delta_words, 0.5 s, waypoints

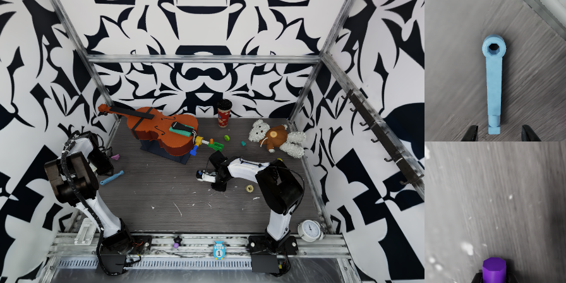R 27 882 400, -26 96 6, 17 -1 99, 15. L -503 837 453, 0 100 1, -60 -1 80, 33. Camera 897, 1 79 61, 100 -1 0

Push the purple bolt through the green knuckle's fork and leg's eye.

R left 1 up 35 near 9 tipnear 2 cw 9 tipright 1 close 15 L open 1
